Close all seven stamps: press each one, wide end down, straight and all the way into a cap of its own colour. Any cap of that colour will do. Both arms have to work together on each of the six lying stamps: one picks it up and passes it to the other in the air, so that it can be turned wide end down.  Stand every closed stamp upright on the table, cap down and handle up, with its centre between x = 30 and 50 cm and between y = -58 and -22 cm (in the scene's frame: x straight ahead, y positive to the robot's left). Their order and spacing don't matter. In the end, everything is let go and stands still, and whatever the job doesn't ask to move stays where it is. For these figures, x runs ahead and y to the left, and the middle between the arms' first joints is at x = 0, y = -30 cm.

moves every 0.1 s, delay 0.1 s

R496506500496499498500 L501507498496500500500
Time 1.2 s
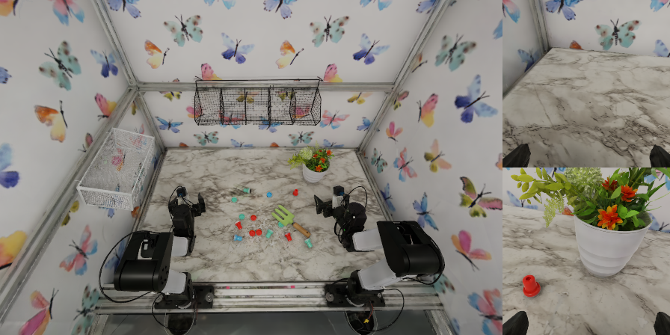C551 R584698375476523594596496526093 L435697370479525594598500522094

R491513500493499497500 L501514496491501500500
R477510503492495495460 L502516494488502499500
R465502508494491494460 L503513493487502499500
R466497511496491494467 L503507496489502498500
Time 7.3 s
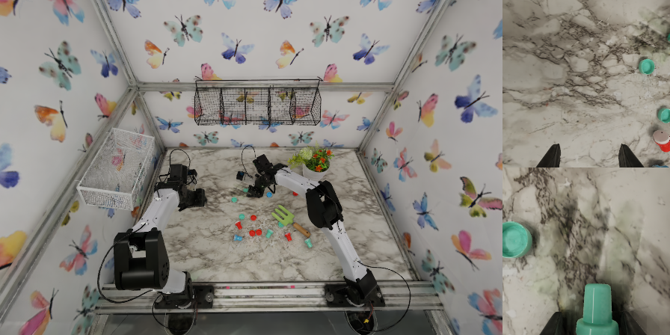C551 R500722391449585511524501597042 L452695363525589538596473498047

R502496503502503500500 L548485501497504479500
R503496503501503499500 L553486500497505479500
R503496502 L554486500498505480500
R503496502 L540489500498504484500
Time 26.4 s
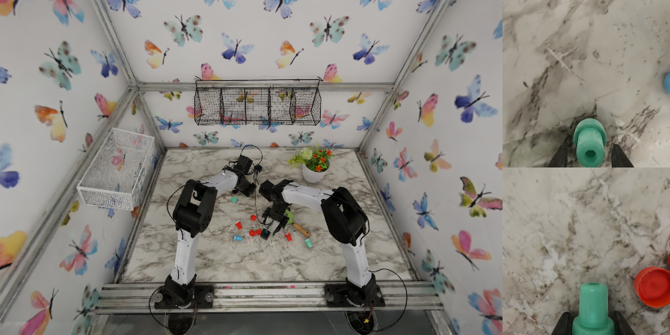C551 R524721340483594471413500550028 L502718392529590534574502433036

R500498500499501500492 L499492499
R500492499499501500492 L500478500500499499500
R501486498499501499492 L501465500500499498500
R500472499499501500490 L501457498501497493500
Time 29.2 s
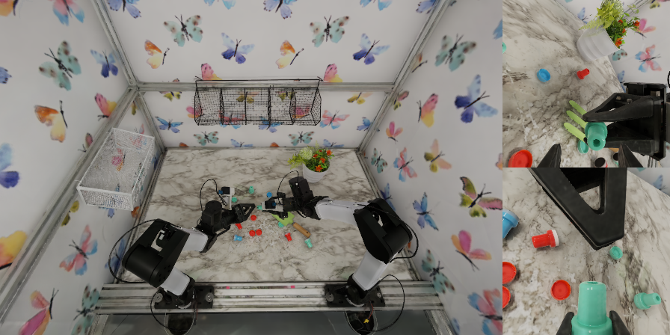C551 R515701359415550515492459591025 L504693357577524559551422465046

R499486508504502505490 L502490502503498497500
R498484509505502505490 L502491502503498498500
R498484509505502505490 L502491502503499498500
R498485508505502504490 L502491501503499498500
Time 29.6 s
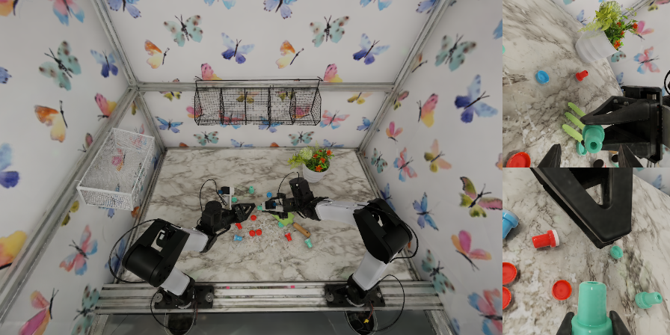C551 R515701358415550515492459591025 L504693357577523560551422465046

R498485508505502504490 L502492501502499498500
R499487507504502504490 L501493501
R500490506503501503490 L501495501
R500495503 L500495501
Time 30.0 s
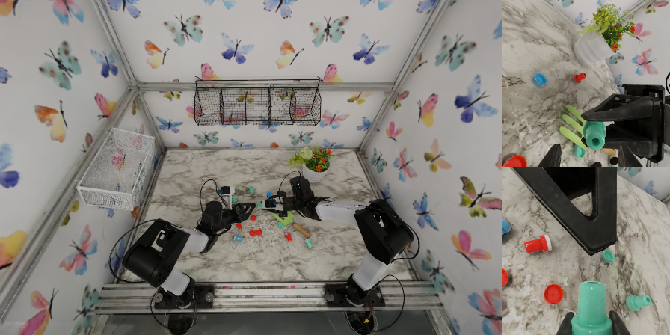C551 R515698360413546518495456590025 L504692357576522561551421465046

R500499501 L500496501
L500496500
L500496500
L500497500
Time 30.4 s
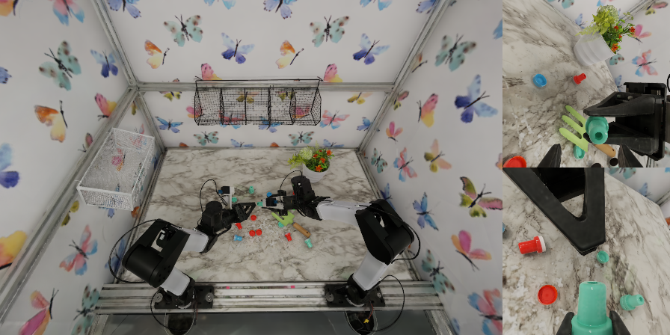C551 R515697361413546519496455589025 L504692358576522561551421464046

hold
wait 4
L501498501
L501496501500499500500
L505494504502498499500
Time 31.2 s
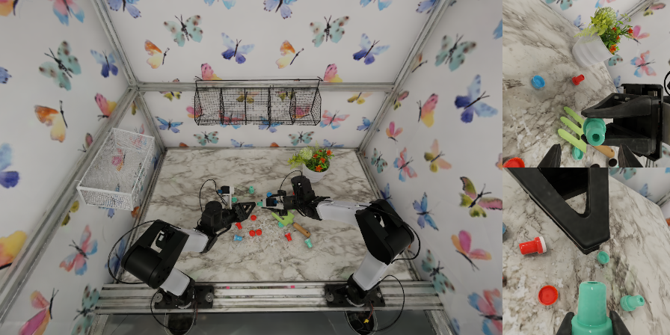C551 R515697361413546518495455589025 L504691358576521561550421464046

L510494506503497498500
L519502508502498499500
L525511509500499500500
L522515508498500501500
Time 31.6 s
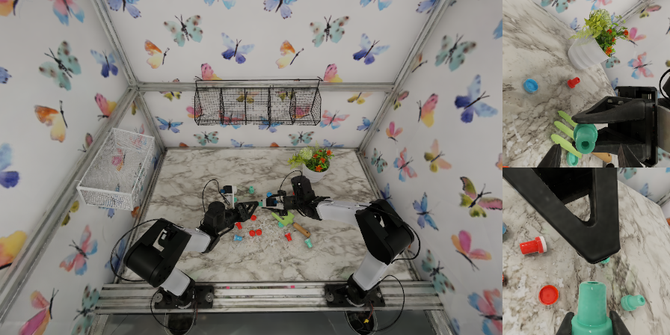C551 R515697361413546518495456590025 L509691358577520561550422463046

L516512506
L508505505
L505502504
L502501503
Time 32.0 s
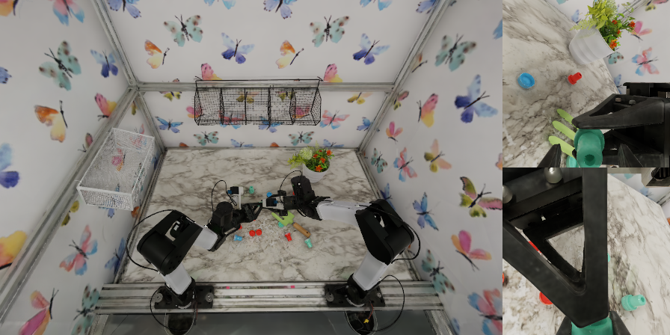C551 R515697361413546518495456590025 L513694359576521561550422464046

L502501503
L502502503
L502502502
L502502502499501500460
